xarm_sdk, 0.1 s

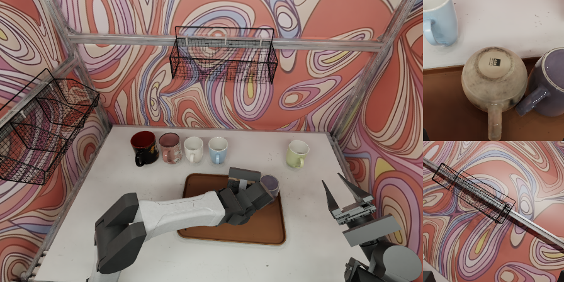R 259 -301 301, 84 43 32, 21 -82 54, 40. L 298 -77 87, 76 -9 -64, -14 -99 -1, 40. Camera -85 -11 790, 69 5 -72, 6 -100 -1
right.set_servo_cartesian([258.5, -300.8, 301.1, 58.9, -51.0, 142.1])
right.set_gripper_position(456)
left.set_servo_cartesian([297.8, -77.1, 87.3, -178.7, -49.8, -8.8])
left.set_gripper_position(464)

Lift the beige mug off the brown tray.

right.set_servo_cartesian([258.6, -301.0, 300.9, 58.9, -51.0, 142.1])
right.set_gripper_position(461)
left.set_servo_cartesian([308.9, -78.7, 74.9, -178.1, -49.5, -9.2])
left.set_gripper_position(470)
